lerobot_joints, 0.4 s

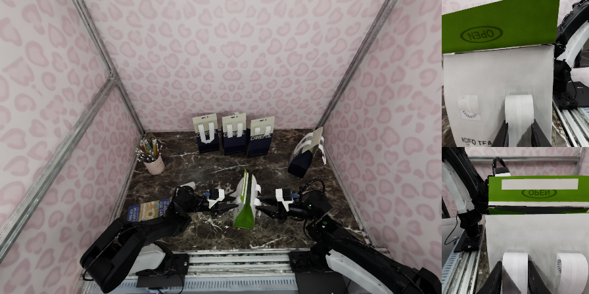R joints 29 44 12 32 -50 0, 158 -67 227, 18 98 0, 98 -18 -1, 24. L joints -35 73 17 57 54 5, 172 19 207, 2 -100 1, -100 -3 -7, 23. Camera -103 70 877, 63 0 -77, -2 -100 -1
{"right_j1.pos": 29.0, "right_j2.pos": 43.6, "right_j3.pos": 11.8, "right_j4.pos": 31.5, "right_j5.pos": -49.7, "right_j6.pos": -0.5, "right_grip.pos": 27, "left_j1.pos": -35.4, "left_j2.pos": 73.1, "left_j3.pos": 16.5, "left_j4.pos": 57.0, "left_j5.pos": 53.5, "left_j6.pos": 4.7, "left_grip.pos": 26}

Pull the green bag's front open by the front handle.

{"right_j1.pos": 19.6, "right_j2.pos": 34.9, "right_j3.pos": 8.2, "right_j4.pos": 25.9, "right_j5.pos": -59.4, "right_j6.pos": -1.4, "right_grip.pos": 0, "left_j1.pos": -34.4, "left_j2.pos": 71.7, "left_j3.pos": 16.4, "left_j4.pos": 54.0, "left_j5.pos": 55.9, "left_j6.pos": 5.6, "left_grip.pos": 0}
